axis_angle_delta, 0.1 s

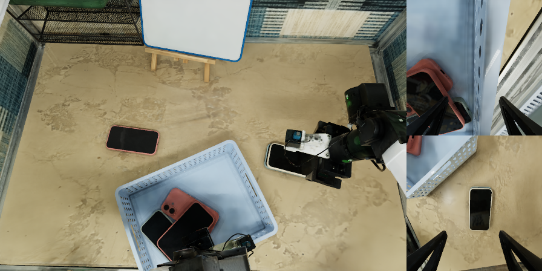R 311 -258 134, 4 23 -97, 98 -21 -1, 93. L 80 -17 46, 6 -15 -99, -90 -44 1, 85. Camera 150 -4 756, 32 1 -95, 3 -100 -1

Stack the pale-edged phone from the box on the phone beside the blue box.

right gripper: 9.4
left position: 0.9 0.5 5.9; rotation: 0.02 -0.06 1.00 2.2; gripper: 8.6
